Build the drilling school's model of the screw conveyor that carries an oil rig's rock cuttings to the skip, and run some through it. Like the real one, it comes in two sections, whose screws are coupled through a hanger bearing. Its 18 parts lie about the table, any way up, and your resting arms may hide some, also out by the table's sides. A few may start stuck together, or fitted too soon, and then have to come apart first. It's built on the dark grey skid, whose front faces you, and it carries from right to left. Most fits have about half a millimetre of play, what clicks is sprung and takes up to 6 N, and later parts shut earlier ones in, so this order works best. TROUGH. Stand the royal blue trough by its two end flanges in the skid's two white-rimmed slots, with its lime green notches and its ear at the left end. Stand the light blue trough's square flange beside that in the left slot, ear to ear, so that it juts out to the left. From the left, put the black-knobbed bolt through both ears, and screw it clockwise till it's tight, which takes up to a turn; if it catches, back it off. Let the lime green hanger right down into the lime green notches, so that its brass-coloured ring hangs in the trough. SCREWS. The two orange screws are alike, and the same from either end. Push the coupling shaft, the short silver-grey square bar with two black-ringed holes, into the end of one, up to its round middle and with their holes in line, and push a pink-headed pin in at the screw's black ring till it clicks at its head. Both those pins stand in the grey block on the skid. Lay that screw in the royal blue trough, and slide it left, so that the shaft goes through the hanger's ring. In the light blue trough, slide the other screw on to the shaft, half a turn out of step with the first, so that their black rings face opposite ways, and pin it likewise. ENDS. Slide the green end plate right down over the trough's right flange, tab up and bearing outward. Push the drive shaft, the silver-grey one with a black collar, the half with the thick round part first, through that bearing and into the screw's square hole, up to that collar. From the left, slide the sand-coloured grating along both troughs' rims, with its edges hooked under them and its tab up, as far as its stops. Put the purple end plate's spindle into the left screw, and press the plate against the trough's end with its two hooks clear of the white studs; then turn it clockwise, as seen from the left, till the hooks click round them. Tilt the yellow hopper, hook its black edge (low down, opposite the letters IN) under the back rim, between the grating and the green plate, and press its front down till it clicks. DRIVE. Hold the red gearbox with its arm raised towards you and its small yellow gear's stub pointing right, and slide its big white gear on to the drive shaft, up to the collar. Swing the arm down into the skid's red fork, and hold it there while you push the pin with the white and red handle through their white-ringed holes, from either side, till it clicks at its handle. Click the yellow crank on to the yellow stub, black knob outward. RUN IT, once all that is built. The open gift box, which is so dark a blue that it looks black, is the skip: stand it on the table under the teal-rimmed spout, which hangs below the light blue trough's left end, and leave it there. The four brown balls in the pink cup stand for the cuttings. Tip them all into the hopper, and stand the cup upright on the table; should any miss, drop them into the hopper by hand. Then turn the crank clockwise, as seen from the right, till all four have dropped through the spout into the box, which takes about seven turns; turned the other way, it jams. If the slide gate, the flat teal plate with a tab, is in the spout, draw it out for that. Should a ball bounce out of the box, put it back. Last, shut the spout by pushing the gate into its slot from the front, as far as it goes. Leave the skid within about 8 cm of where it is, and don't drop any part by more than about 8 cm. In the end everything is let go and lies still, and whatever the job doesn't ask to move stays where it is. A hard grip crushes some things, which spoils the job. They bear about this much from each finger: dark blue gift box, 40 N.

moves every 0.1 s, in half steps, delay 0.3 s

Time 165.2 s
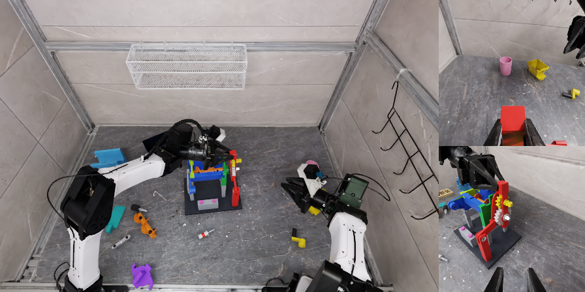C550 R552666351428523566568501574024 L514666377597524509510495401021

L508500496506498502490
L508500496506498502490
L507500498
L504500499
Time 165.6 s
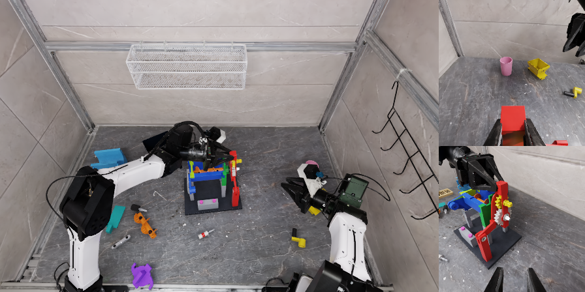C550 R552666351428523566568501574024 L514666377597524509510498401021

hold
hold
hold
hold
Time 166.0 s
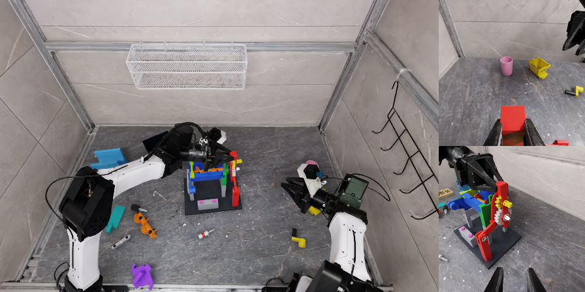C550 R552666351428523566568501574024 L514666377597524509510500400021

hold
R487514477498498487517
R474530453496494473517
R474530453496494473509
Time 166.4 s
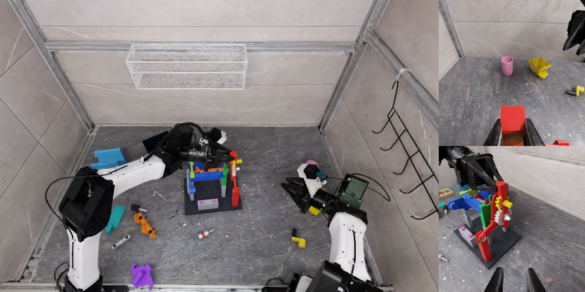C550 R552666351428523566568501574024 L514666377597524510510500401021

R464542445495490466500
R457556441490486461500
R464550452489488469500
R459552459490484467500
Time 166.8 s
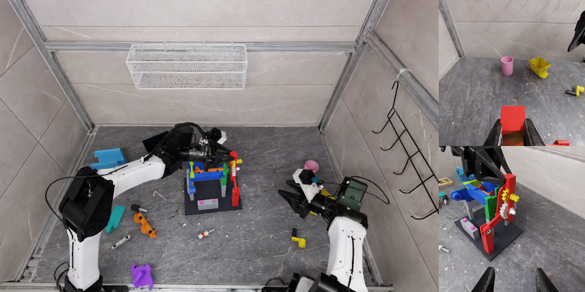C550 R550668346430530565566493574040 L514666377597524510510500401021

R453556465489480464500
R438562466488472462500
R438560470488472460500
R441558480489472458500
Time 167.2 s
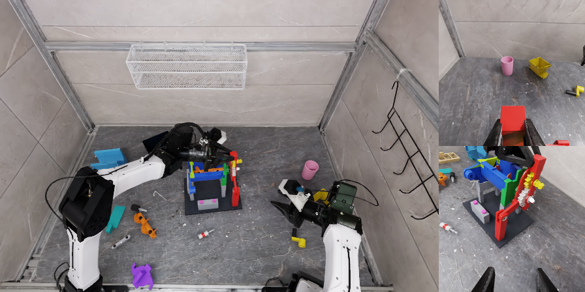C550 R543673340430542558558485580040 L514666377597524510510500401021

R444558485489472458500
R446556492491472459500
R447548501493474459500
R447540507496474461500
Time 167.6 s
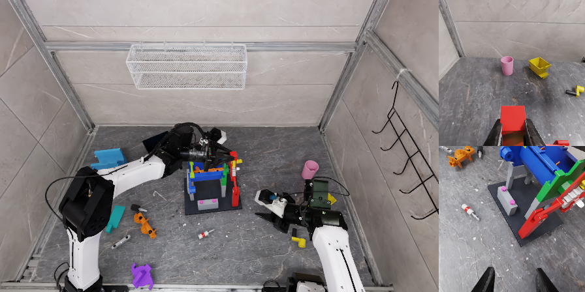C550 R530681334429558540536481591040 L514666377597524510510500401022

R446532511500474462500
R443530512502474465500
R441532512500472464500
R442534510500472464500
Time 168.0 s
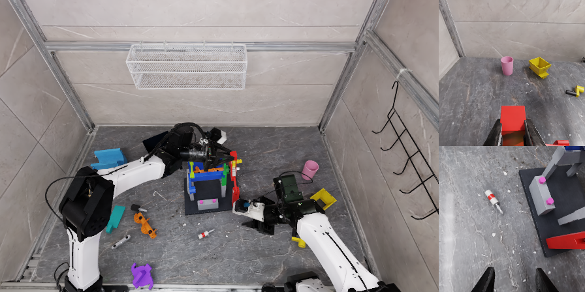C550 R519690331436574520512484598040 L514666377596524510510500401022

R440534509500472464500
R442536503500470464500
R443536500498470463500
R466526499499478472500
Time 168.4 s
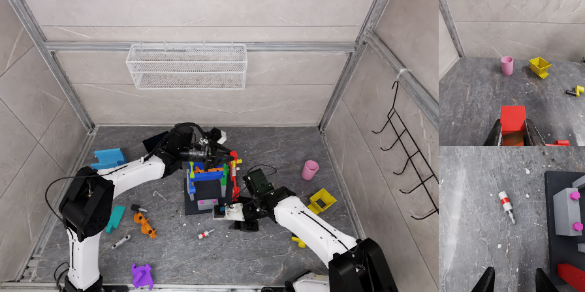C550 R510695330445583508493486599040 L514666377596524510510500401022

R473522497498480474500
R479520495498480476500
R473520497497480478500
R479520493498482480500
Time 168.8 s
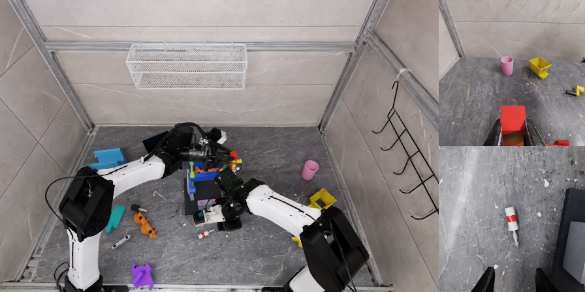C550 R498701330458591498475490596040 L514666377596524510510500401022

R487516494498486482500
R490512492497486484500
R489512494498488487500
R490512492498488487500
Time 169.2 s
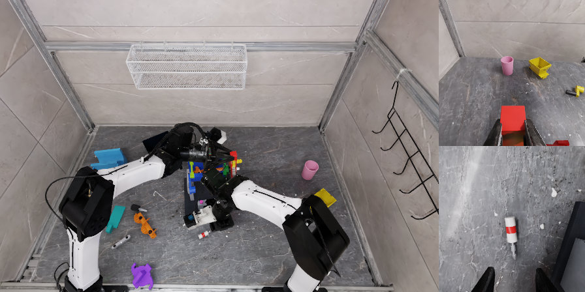C550 R493704331467594494465494593040 L514666377596524510510500401022

R492512493498488487500
R491510495496488486500
R493510496498488487500
R500508494498492489500
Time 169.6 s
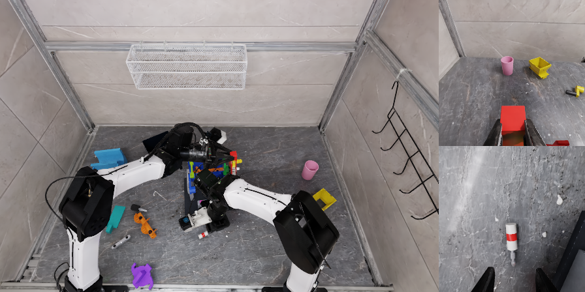C550 R491705330472596491460497592040 L514666377596524510510500401022

R504506493499494491500
R506504494498496493500
R506504496498496493500
R504504495498496493500
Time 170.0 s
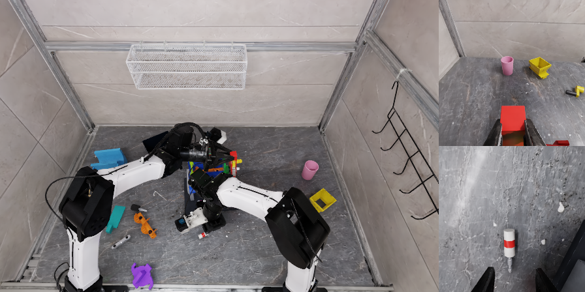C550 R489706330476596490457499590040 L514666377596524510510500401022

R504504495500496494500
R504502495
R504502495
hold
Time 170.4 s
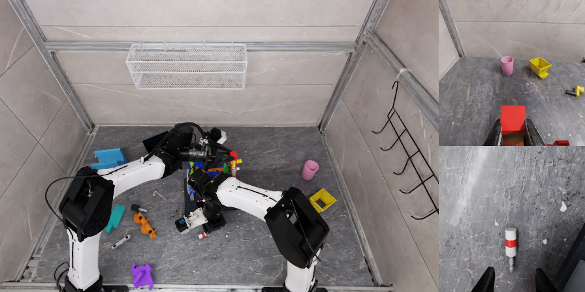C550 R489707330477597489456500590040 L514666377596524510510500401022

hold
hold
hold
R494518498
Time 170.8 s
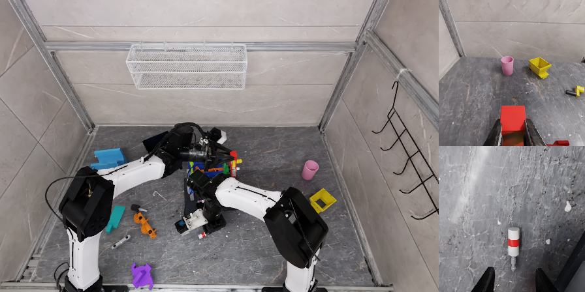C550 R489707330479597489455500589040 L514666377596524510510500401022

R492532497499500502500
R492534497
R495538496
R492534497
R491534497
R492526497
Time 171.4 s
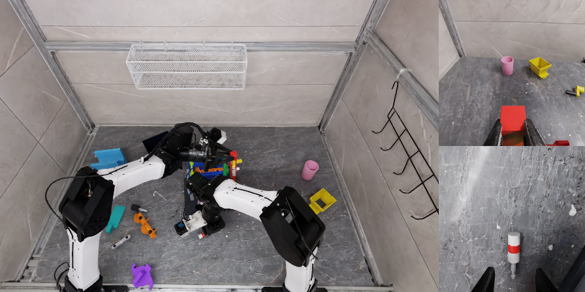C550 R489710329479597489454501589040 L514666377596524510510500401022

R495524496
R496522499
R497526497
R498528495
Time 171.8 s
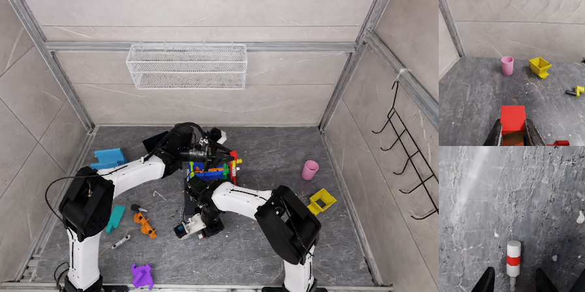C550 R488714329479597489453500588040 L514666377596524510510500401022

R498526495
R498520495
R499514496
R499510496
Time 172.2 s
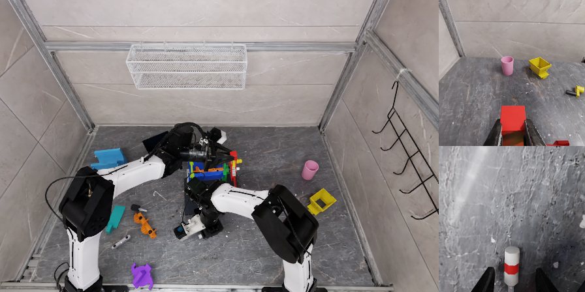C550 R487716329479597489453500588040 L514666377596524510511500401022

R501510496
R501510496
R504510495
R504508495
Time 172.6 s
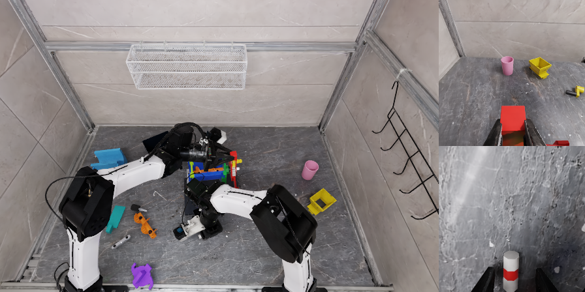C550 R486717329479597489453499588040 L514666377596524510511500401022

R501506496
hold
hold
hold
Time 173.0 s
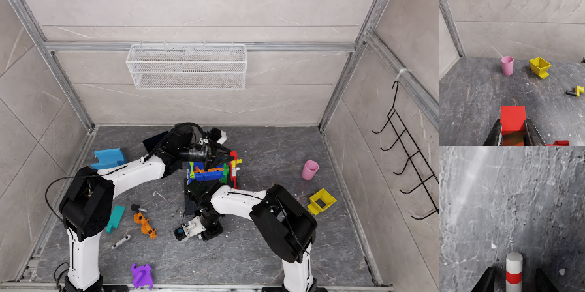C550 R487718328479597489454500589040 L514666377596524510511500401022

R501500498499500502460
R501500498499500502460
R501498498499500502482
R501498498497500501488
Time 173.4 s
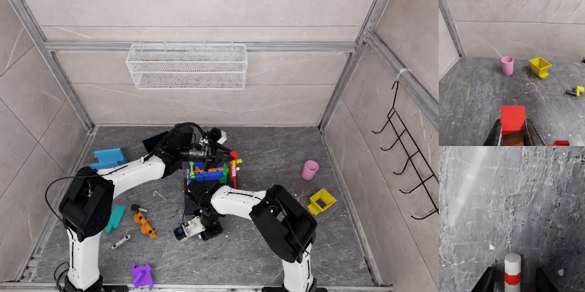C550 R487718329478597490455500589029 L514666377596524510511500401022

R501498498497500501488
R501498498497500501488
hold
hold
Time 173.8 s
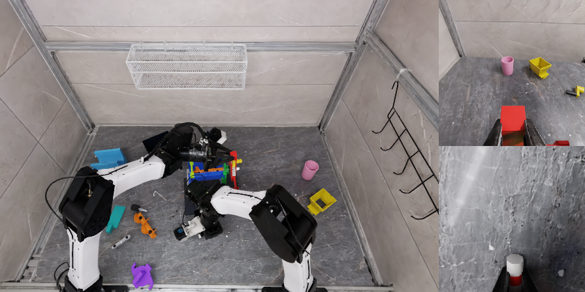C550 R487718329478597490455499589013 L514666377596524510511500401022

hold
hold
hold
R505468504503500499490
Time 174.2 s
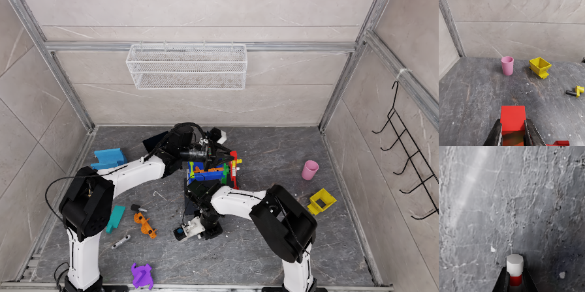C550 R486718328477597488455500589013 L514666377596524510511500401022

R506438506504502499490
R514422526520508505490
R514410551536514512490
R521420568547520516490
R527440575552524516490
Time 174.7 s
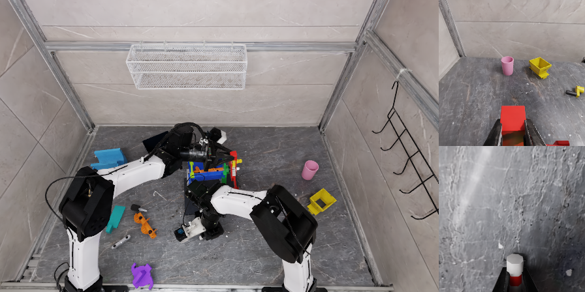C550 R488716327479597487455502589013 L514666377596524510511500401022

R528454579554526514490
R521450586557526518490
R516440594561528521490
R513434597562528521490
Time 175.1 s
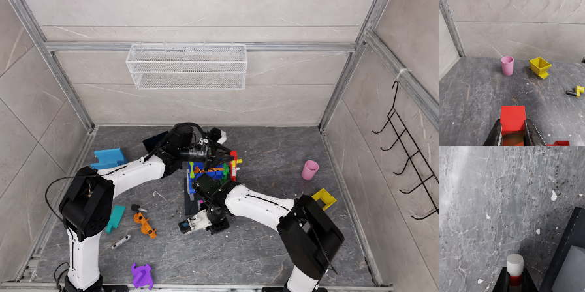C550 R492706332473596505461484591013 L514666377596524510511500401022

R513432597564528522490
R514430596564528524490
R512430589558526522490
R508430583552524520490
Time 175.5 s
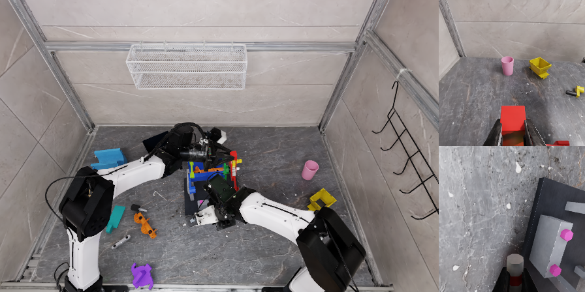C550 R496703341469590529472462588013 L514666377596524510511500401022

R504430575548520521490
R505436567544520519490
R503442554535516516490
R498446544530512512490
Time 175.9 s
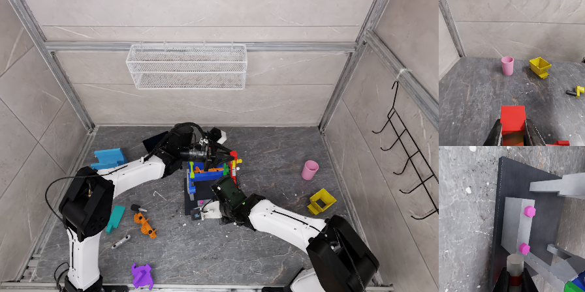C550 R499699349467581549482444581013 L514666377596524510511500401022

R497450535523510512490
R498456531520508511490
R499458527518508510490
R500460525518508508490
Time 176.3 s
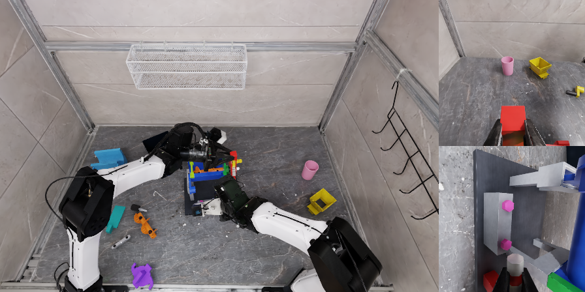C550 R500697352466575557487436576013 L514666377596524510511500401022

R499464523514506507490
R499476516511504506490
R499490508505502504490
R501494504
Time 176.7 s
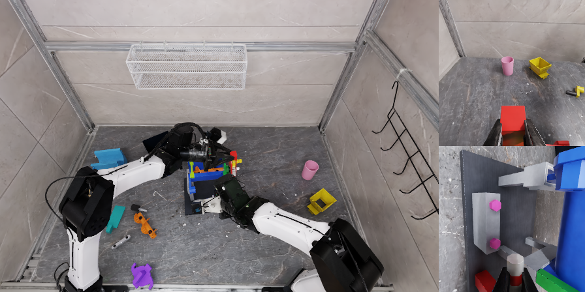C550 R499695354466572560489433574013 L514666377596524510511500401022

hold
hold
R501504498
R499504497
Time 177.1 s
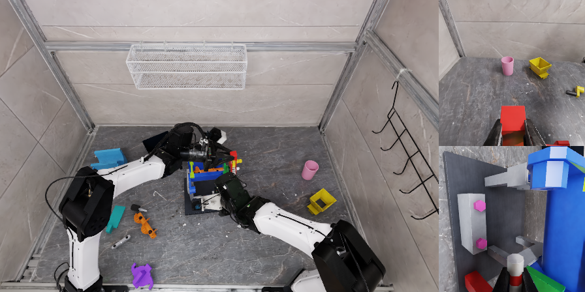C550 R499691356465568565492429570013 L514666377596524510511500401022

R499504497
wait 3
R503504497498502495490
R506504496499506491490
R508504494497506490490
R510502497497508490490
R503498499498504493490
R498494499
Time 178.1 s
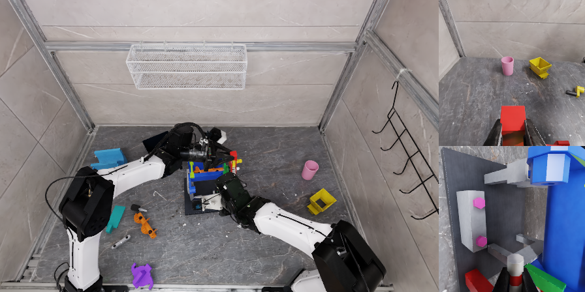C550 R500692356467568565493429571013 L514666377596524510511500401022

R496492501
R493490502
R491490501
R493492502
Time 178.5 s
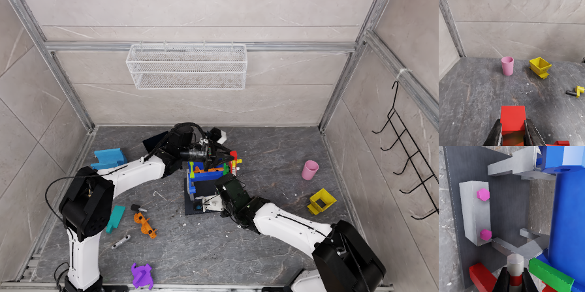C550 R502693356471570565493431572013 L514666377596524510511500401022

R496496501
hold
hold
hold
